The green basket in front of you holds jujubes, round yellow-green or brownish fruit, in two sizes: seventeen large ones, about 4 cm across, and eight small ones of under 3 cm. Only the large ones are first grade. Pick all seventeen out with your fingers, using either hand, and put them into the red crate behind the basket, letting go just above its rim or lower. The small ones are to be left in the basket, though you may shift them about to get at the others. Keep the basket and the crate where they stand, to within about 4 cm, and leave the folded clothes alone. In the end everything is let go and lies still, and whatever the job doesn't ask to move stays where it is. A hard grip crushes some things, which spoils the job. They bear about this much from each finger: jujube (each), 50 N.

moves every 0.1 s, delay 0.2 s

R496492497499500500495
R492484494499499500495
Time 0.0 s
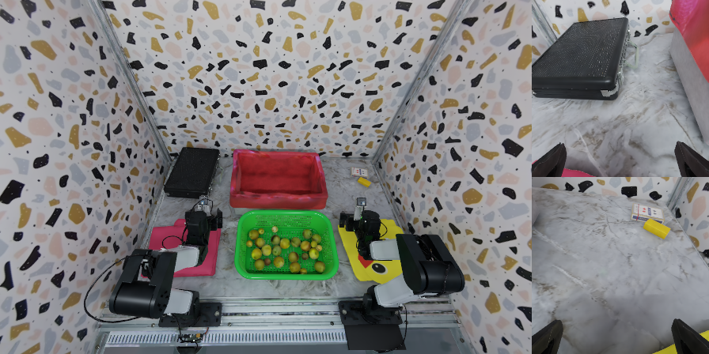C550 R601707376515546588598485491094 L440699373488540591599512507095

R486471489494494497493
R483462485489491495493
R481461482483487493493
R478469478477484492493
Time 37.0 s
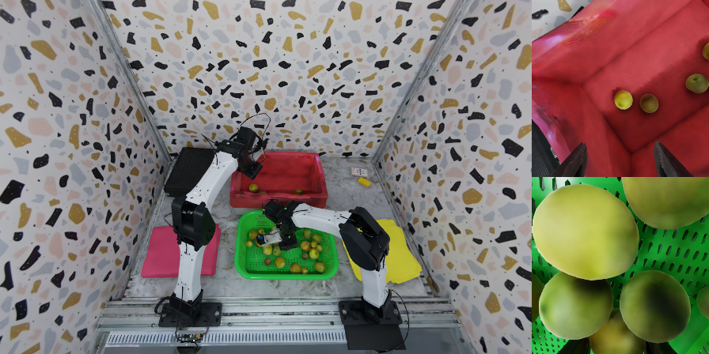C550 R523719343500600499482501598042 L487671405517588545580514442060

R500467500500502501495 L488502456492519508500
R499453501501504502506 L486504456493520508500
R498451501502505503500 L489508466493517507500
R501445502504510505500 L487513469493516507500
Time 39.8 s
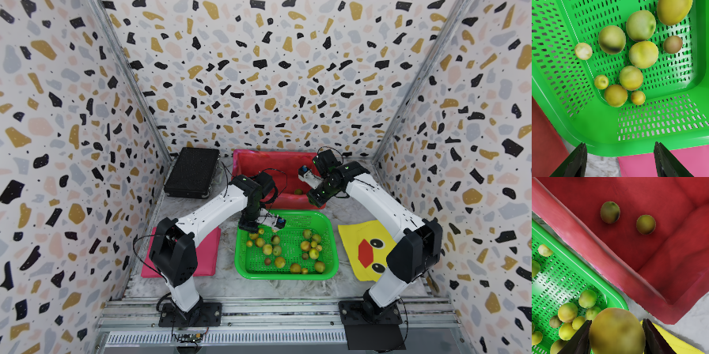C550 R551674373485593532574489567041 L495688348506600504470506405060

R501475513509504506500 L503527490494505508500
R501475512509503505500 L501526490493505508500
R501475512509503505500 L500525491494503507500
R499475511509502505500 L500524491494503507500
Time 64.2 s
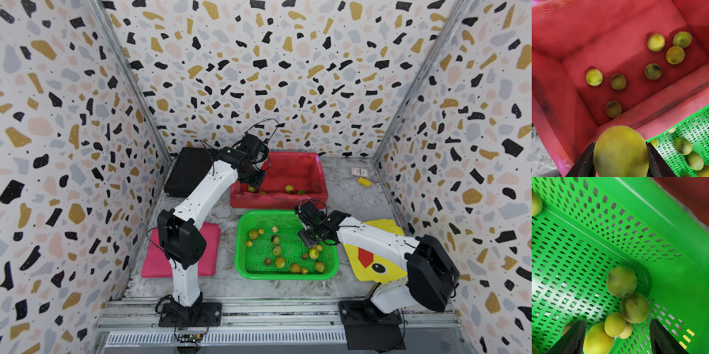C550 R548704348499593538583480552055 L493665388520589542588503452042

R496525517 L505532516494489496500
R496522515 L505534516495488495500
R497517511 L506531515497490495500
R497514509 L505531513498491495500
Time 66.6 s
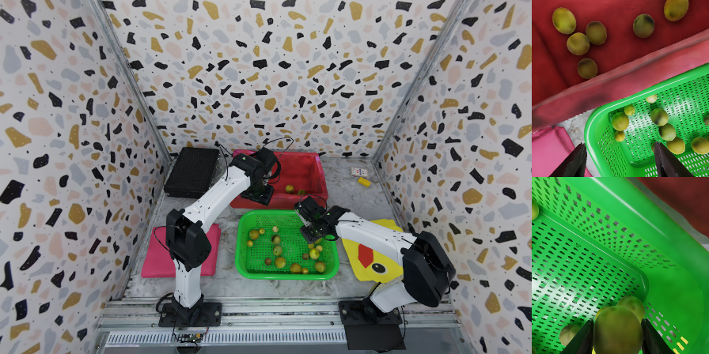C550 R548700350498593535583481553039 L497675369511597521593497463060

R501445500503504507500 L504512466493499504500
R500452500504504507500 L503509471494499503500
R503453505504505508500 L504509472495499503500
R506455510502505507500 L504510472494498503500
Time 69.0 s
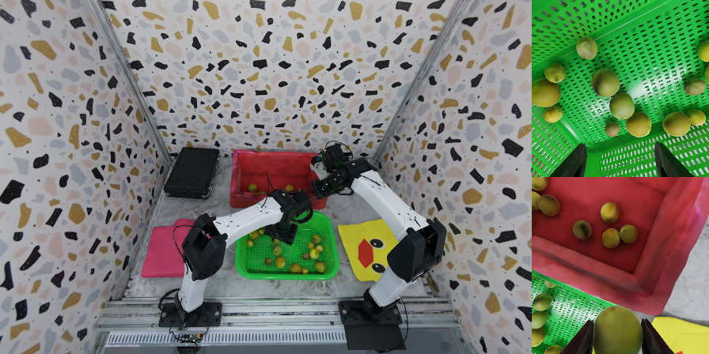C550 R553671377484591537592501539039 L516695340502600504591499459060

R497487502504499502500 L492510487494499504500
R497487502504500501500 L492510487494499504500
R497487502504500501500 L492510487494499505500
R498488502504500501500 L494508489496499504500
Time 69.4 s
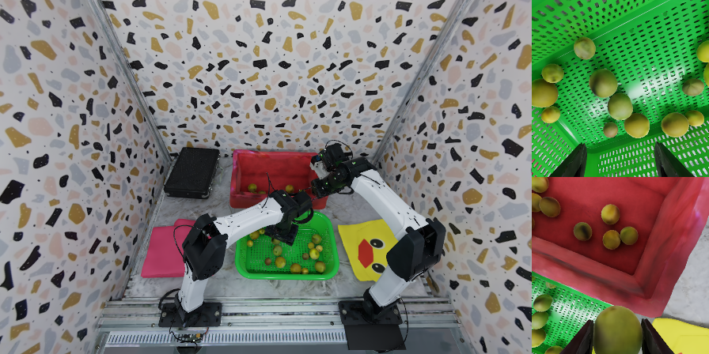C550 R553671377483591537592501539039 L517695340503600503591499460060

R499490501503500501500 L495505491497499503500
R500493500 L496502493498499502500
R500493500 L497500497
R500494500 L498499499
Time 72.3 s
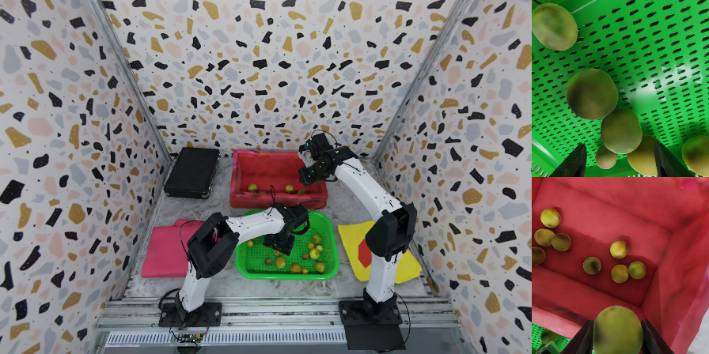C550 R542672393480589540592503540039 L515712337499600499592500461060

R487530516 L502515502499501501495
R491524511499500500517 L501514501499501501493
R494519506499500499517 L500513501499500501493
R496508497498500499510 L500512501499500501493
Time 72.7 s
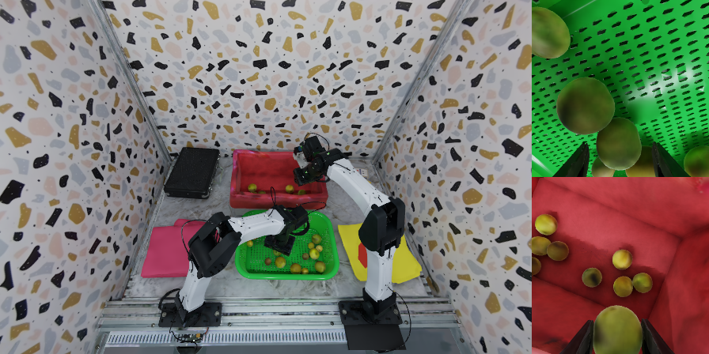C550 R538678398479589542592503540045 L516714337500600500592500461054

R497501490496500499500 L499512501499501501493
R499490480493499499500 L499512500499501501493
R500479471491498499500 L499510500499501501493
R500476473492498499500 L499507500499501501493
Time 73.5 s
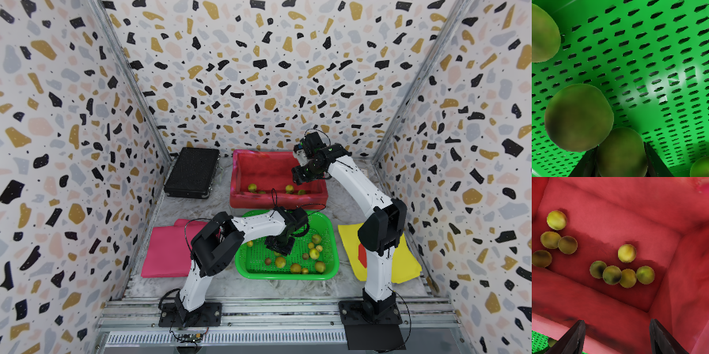C550 R538671392479590537591505541055 L516717337499600499592500461039

R514502458487497499500 L500453502502500498506
R512508462487496499500 L496448503504499497500
R513511464488496499500 L493443505506499496500
R514510463488496500500 L492438507508498495500
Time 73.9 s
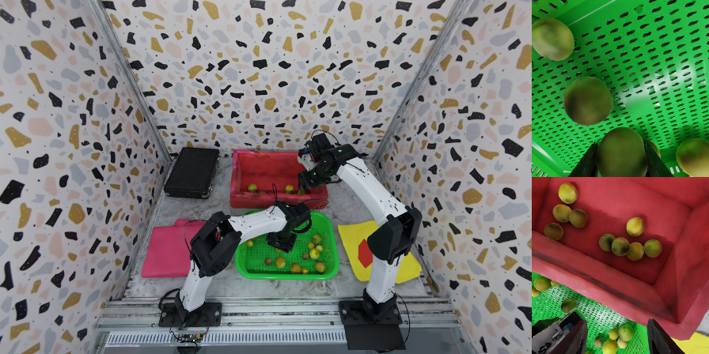C550 R541668380477593529590509543051 L517710338499600499592500461039

R511506471491497500500 L493449506507499496500
R508505472491497500500 L489451511509498497500
R506508470490497500500 L485452516509497497500
R507513465488496500500 L483447522511497496500
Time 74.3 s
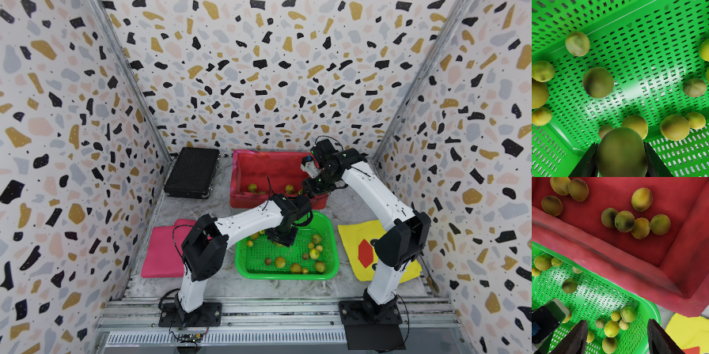C550 R545669372476595521589513544051 L517696339504600504592497461039

R506510470490497500500 L486452519510498496500
R504511468490497500500 L483453521511499496500
R503513465489496501500 L480455523512499496500
R502514465489496501500 L480459524511499496500
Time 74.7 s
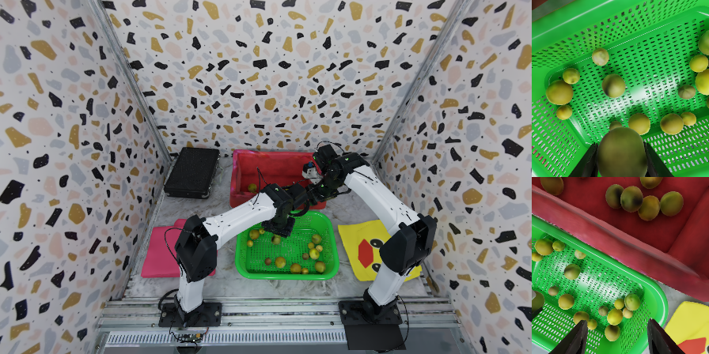C550 R546672365476596513588516545051 L514686344507599510593497463039

R499517462487496501500 L478458529513498495500
R495520459486495501500 L478458532513499494500
R491525454485495501500 L476461536514499494500
R488526453485495502500 L476462539515499493500
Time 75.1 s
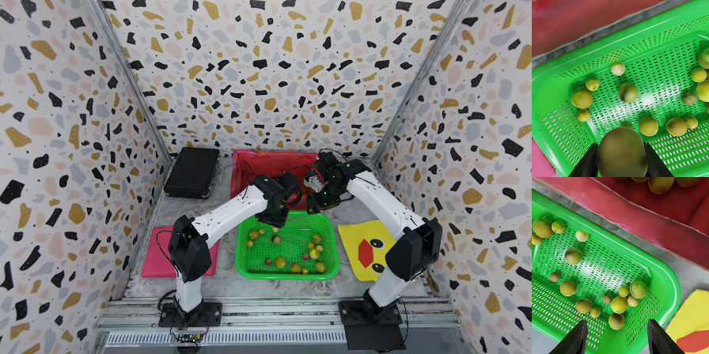C550 R548677357475597505587520545051 L509680351509598515594496465039

R486526456486496502500 L477465540516499493500
R485525458486496502500 L478466541516500493500
R485525460487497502500 L481467539515500493500
R486523462488498502500 L484469536515500493500
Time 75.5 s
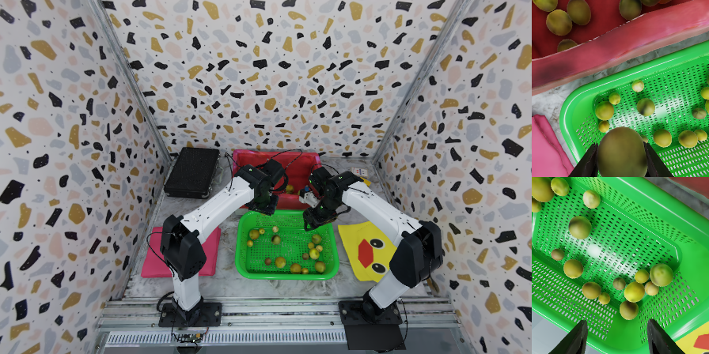C550 R544686343475596490584526548051 L499676363512597523595496468039

R490515472491499502500 L492470526513501493500
R491512476492500502500 L495472522512502494500
R492511478493500502500 L495472520511502494500
R494511477492500501500 L496473519510501494500
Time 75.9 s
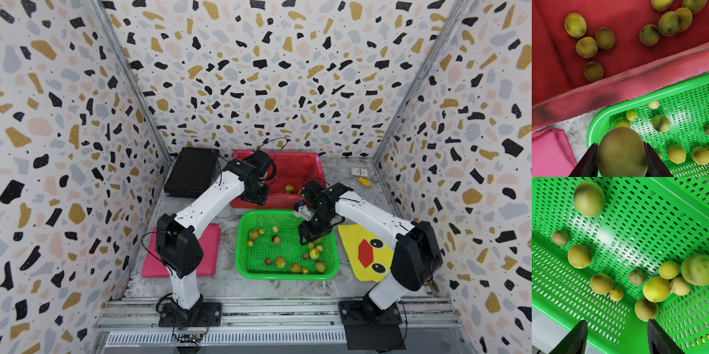C550 R541693335475595482582531548051 L494674371514595529595496469039

R494510478493499500500 L496473519510500494500
R495508481493500500500 L498475516509500495500
R496508481494500500500 L499477515508501495500
R498506483494500500500 L499479514508501495500
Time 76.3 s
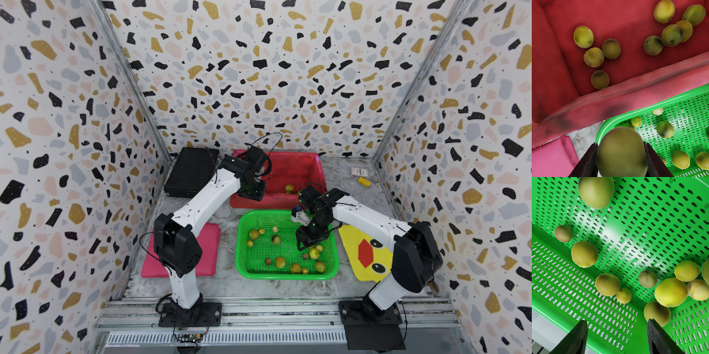C550 R539696331474594479582533547051 L492672374515594532595495469039

R499506483494500500500 L499481513507500496500
R499505484495500500500 L500483512507500496500
R499506483495500499500 L500483511507500496500
R499505483495500499500 L500483512507500496500
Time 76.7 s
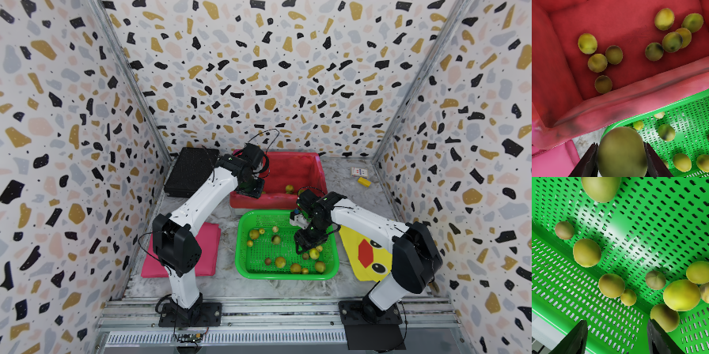C550 R538698329473594477581534547051 L491670376517593534595495468039

R500503486495500499500 L501483511506500496500
R501502488495500499500 L501484509506500497500
R502501489496500499500 L502484508506500497500
R502501489496500499500 L502485508505500497500
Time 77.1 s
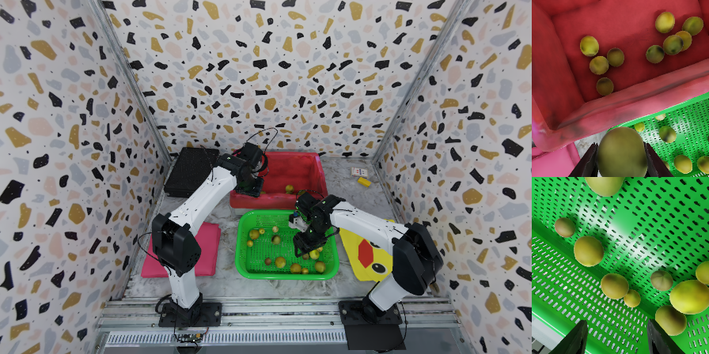C550 R537699327473594477581535547051 L490670377517592535595494468039

R502501489495500499500 L502485508505500497500
R503501489495500499500 L502487507505500497500
R503501490495500498500 L501492504503500498500
R503501491496500498500 L501496501
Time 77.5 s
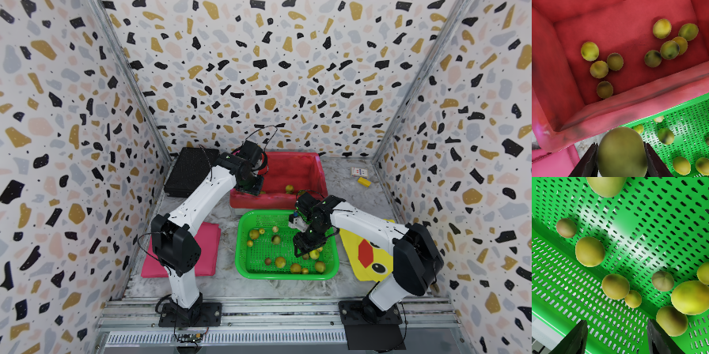C550 R536699327473593477581535547051 L490668378519591537595494468039

R503501493497500498500 L500497500
R502501496 L500497500
R502501498 L500497500
L500497500
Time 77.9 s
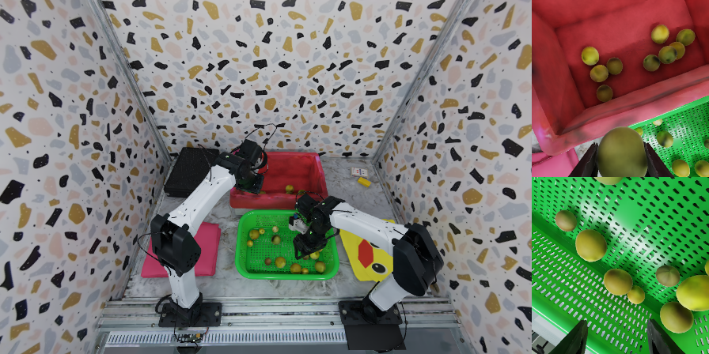C550 R537699325474593474581536546051 L491667379520590538594493468039

L500497500
L499497500
L499498500
L499499499
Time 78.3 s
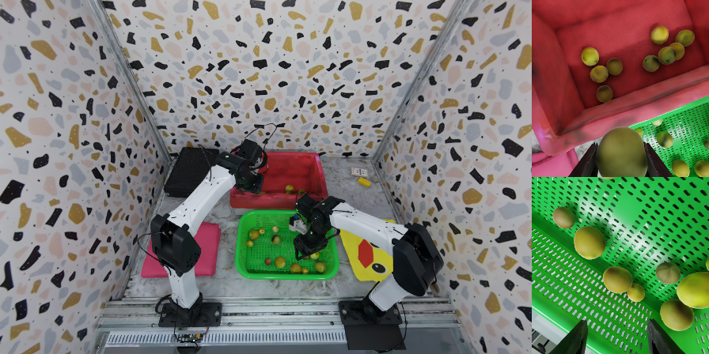C550 R537699324474593473582536545051 L491667379520590538594493468039

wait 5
R494503500500500496500 L502499509501501500500
R487507499500500492500 L504500519502501501500
R485513498501500487500 L506501530503502501500
R487517501502501484500 L508509537501503503500
R494521501503502484500 L507520538500503504500
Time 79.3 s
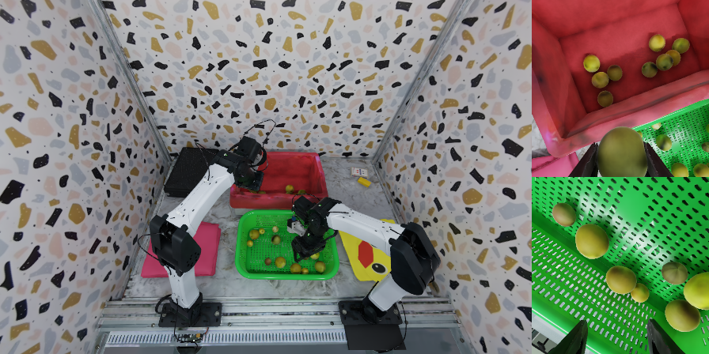C550 R534701322480594471583532546051 L492662383522587543594493467039

R499524502503503485500 L507524537499504505500
R501525502503502489500 L506528533500504505500
R500526502503502494500 L507528534501504504500
R500525502503501497500 L506535530501504504500
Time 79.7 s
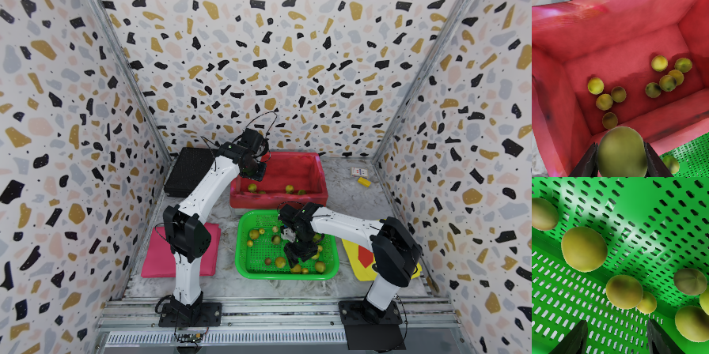C550 R532708320493596471586520546051 L494664395522586545593496464039

R499524501503501498500 L507538531503504504500
R497521503503501499500 L506541529503504503500
R496519503 L506545527503504503500
R497516504 L505545524501503503500
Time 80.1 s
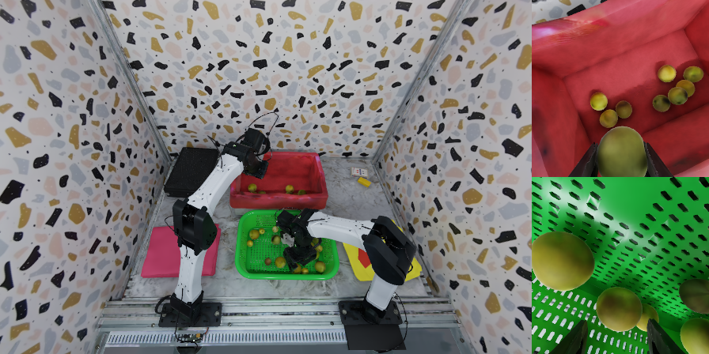C550 R533713318495596472587518545051 L495669402522585547592499460039

R498513504 L505543522501502503500
R498511504 L505534516500501502522
R499509503 L503527510499501502522
R499508503502499498495 L502515503498500502513
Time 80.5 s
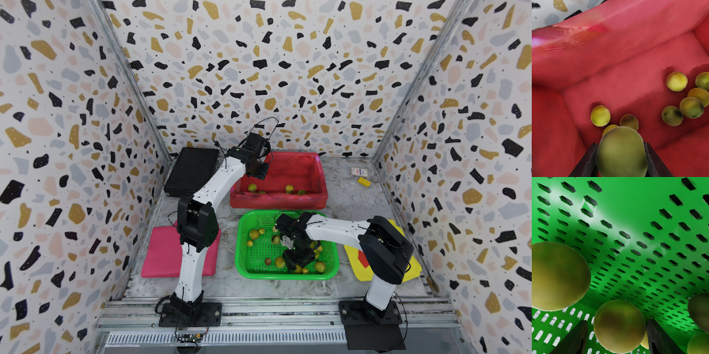C550 R532716318494596473587518545051 L496677408522584550591501458043

R500507503501499498495 L502508497497500502500
R501507503501500498493 L503497488495502504500
R501506504501500498493 L505484481494504505500
R500506504501500499493 L503487483495504505500
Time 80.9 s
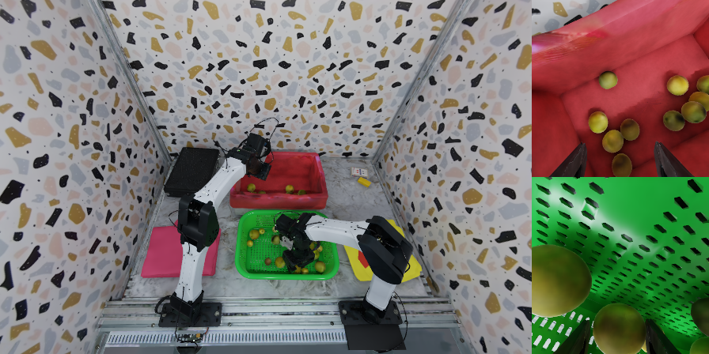C550 R532717318494596473587518545044 L497676408522583550590502457060

R500505503501500499493 L503496473493506506500
R500505503501500499495 L500507462489507508500
R500496505501500499495 L498505454489508508500
R500486508501500499506 L497499450491508507500
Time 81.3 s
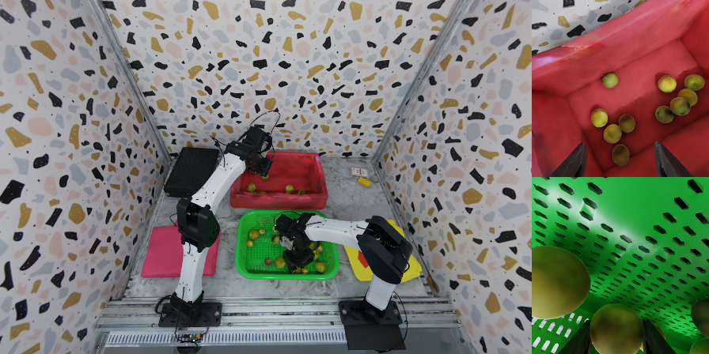C550 R532717318494596473587518545041 L498669404523585548588503453060

R501472512502500500500 L497500451492508507500
R502459515503501500500 L497504456493508506500
R504458512503500500500 L498509464493507506500
R508453513506501501500 L498514467492507506500
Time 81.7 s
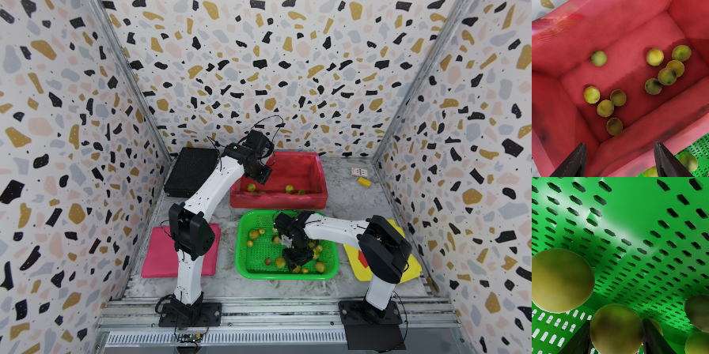C550 R531714320495596474587517545041 L497665392522587543585505447060

R510449514508502502500 L499513469493507506500
R511445517511503503500 L499513467493507506500
R509455515509502502500 L499511473494506504500
R511457516510502502500 L499510473494505504500
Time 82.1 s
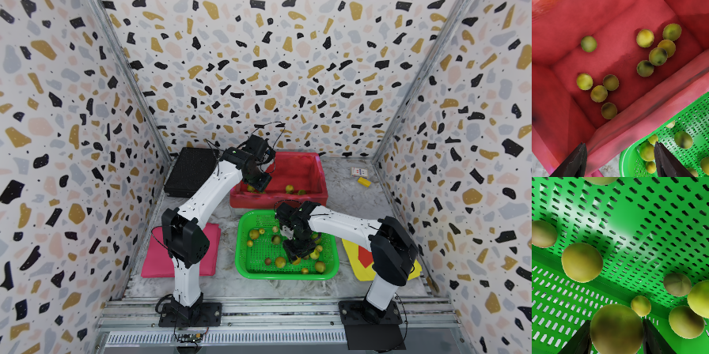C550 R531703324493598479588516544041 L497666384521590539581506441060

R513458519511503502500 L499512472494506504500
R515453523513504503500 L500514468493506505500
R512458520512503503500 L500513473494506505500
R513459523513503503500 L501514471494506505500
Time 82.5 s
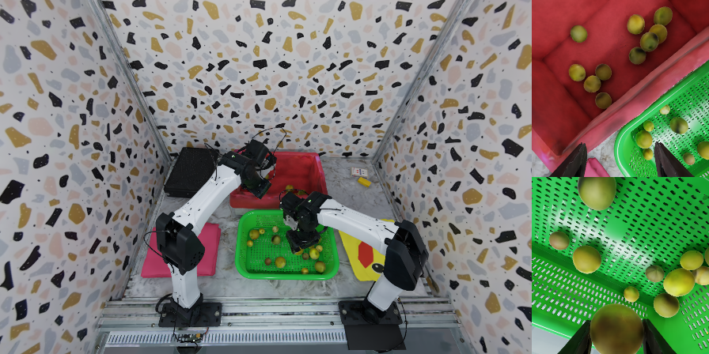C550 R534692331491599489590513542041 L496667376521591535577506437060

R515462526513503503500 L501518468493507506500
R515464526513503503500 L502518468493506506500
R516463531515503504500 L504521467493507506500
R517464533516502504500 L505525465493508506500
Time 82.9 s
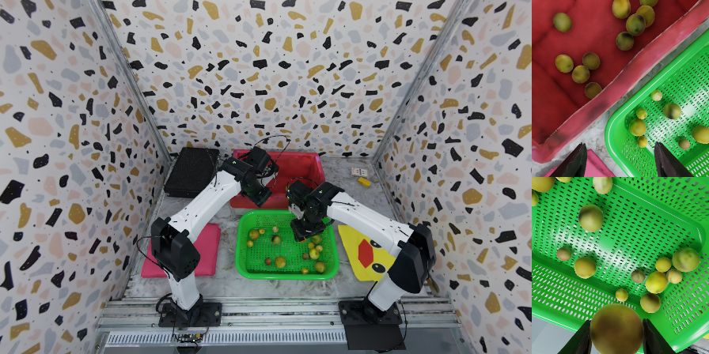C550 R536683338488599500591511539041 L497669368520593530573507432060

R518466539517503504500 L508531464492509507500
R519468543518503504500 L512533467493509507500
R517470546520502505500 L516535473494508506500
R516471548520502505500 L516537476495508506500
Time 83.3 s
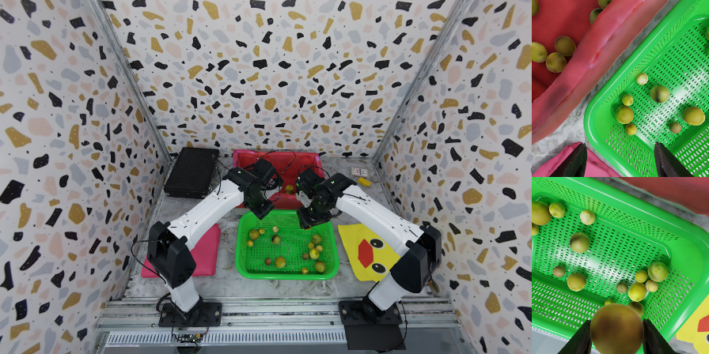C550 R542678348487599510593508536041 L500676358518596523566506425060

R515472549520502505500 L516536481495507506500
R513472548520502505500 L515534484496506505500
R508476537517500505500 L510529490496503505500
R506479533515500504500 L508532491495502506500
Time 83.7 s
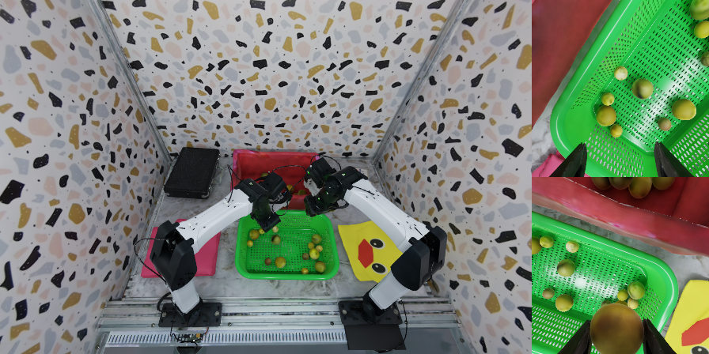C550 R547675359486597522594507533041 L505682352517597519559505420060

R505480531513500503500 L507532491495502506500
R505480529512500503500 L505531490495502506500
R505481528511500503500 L504530490495502507500
R505484526510500503500 L504528491495501506500
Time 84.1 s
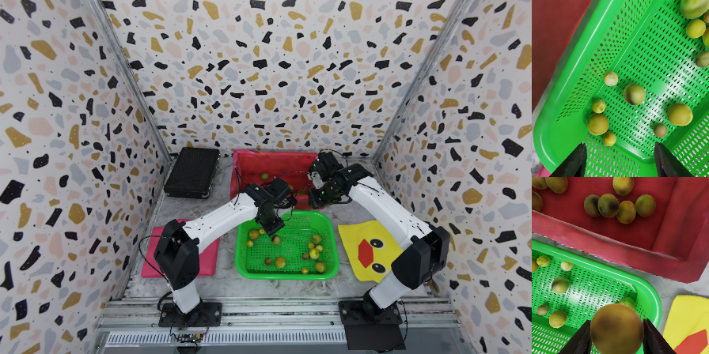C550 R550672367484594530595506532041 L509687349517597517556505417060

R504485524510500502500 L503528491495501506500
R502484521509500502500 L501527491495500506500
R501483520509500503500 L500526491496499506500
R502483520509500503500 L500525492496499506500
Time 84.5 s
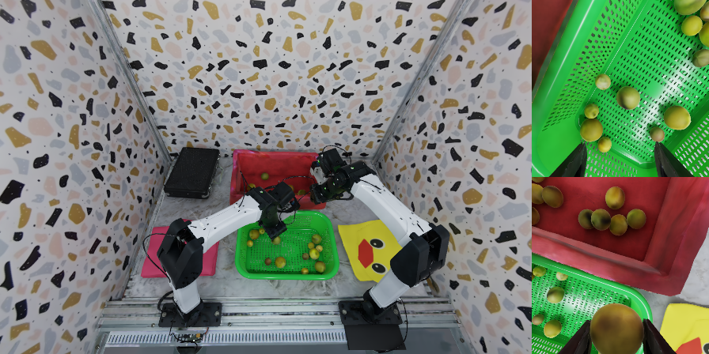C550 R551672370483593533595506531041 L511690348517597516554505416060

R503484521509500502500 L500526491496499506500
R502484520508500502500 L500525492496499506500
R500485517508500502500 L498524493496498506500
R500485514507500502500 L497522494496498506500
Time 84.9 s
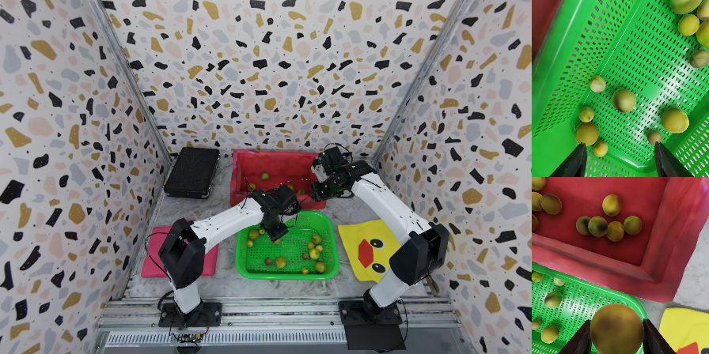C550 R552671373483592535595505531041 L513692347518597516553504415060

R500485512507500502500 L496520494495498506500
R500485511507500502500 L495520494495498506500
R500486511507500502500 L495520494495498506500
R500486511507500502500 L495519494496498506500
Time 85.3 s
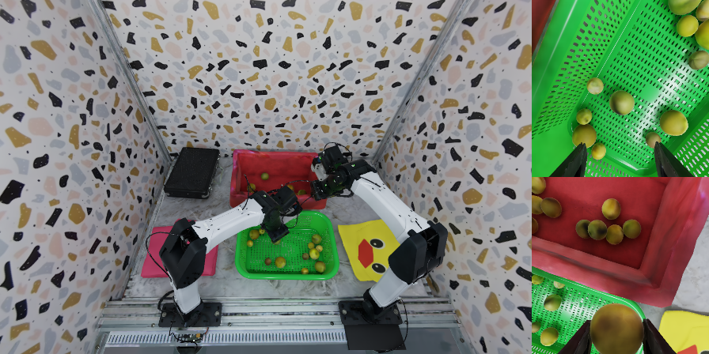C550 R552671374483592536595505531041 L513692347518597516553504415060

R501486510506500502500 L495517494496499506500
R500489507505500502500 L496510495498499504500
R500493504503500501500 L496504498
R500497500 L496501499
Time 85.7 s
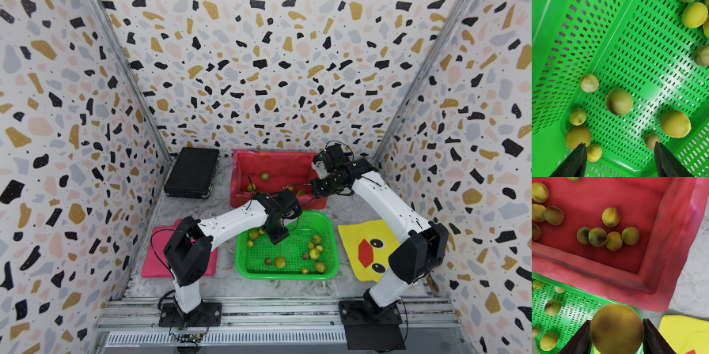C550 R552669377482590540595505531041 L513697346514598513554503416060

R500497499 L497499500
R500498498 L499499500
R500498498
R500498498
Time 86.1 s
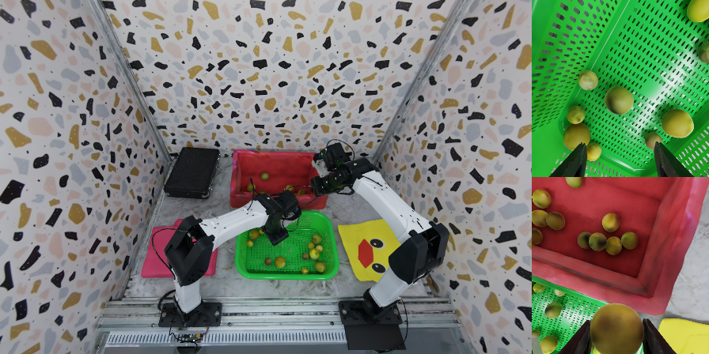C550 R552668377482589541595505532041 L512698345512598513554504416060

R500498498
R500498499
R500498499
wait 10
R498501510500501501500 L504505504498501501500
R495500521500502501500 L508511508496501503500
R491502533500504502500 L509521509494500505500
R490511540498505502500 L507531507492500507500
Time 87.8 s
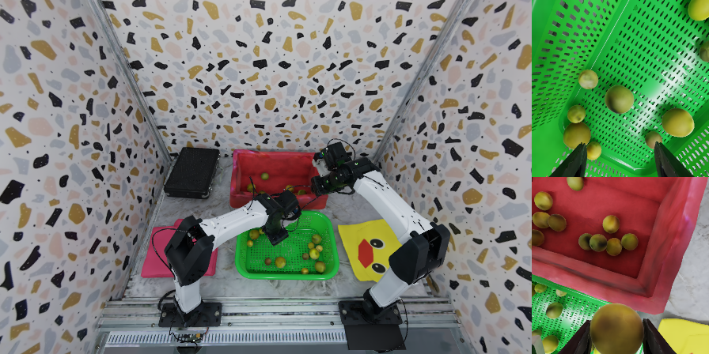C550 R552666378481588543595505532041 L513698346512599512554504416060

R491522540495506502500 L501535502493501506500
R491526539495507502500 L501533501496501504500
R491529537496507502500 L502529501
R491533534496507503500 L502529502
